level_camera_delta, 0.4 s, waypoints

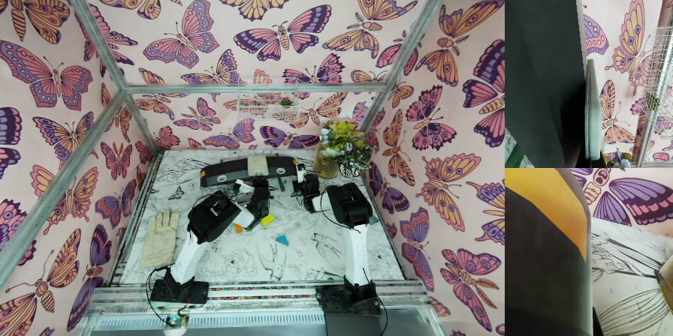R 250 872 663, -9 35 93, 97 -19 17, 4. L 35 752 578, -3 0 100, 3 -100 0, 3. Camera 898, 1 77 63, 100 -1 0

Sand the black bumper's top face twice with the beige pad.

R500500500500500500496 L353528481494492485497
